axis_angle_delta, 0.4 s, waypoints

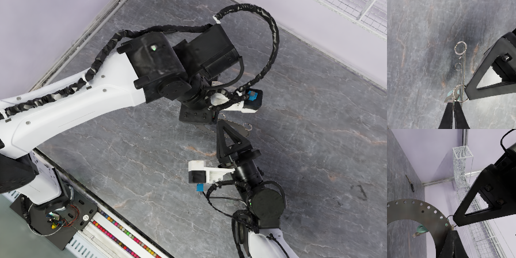R 348 59 168, 48 86 16, 9 -22 97, 2. L 362 92 192, 24 -31 -92, -89 -45 -9, 2. Camera 169 7 769, 22 16 -96, 58 -81 0

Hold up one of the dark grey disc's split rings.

right position: -0.1 0.0 0.2; rotation: 0.44 -0.72 0.53 0.3; gripper: 0.0
left position: -0.3 0.0 -0.4; rotation: 0.47 0.88 -0.10 0.5; gripper: 0.0
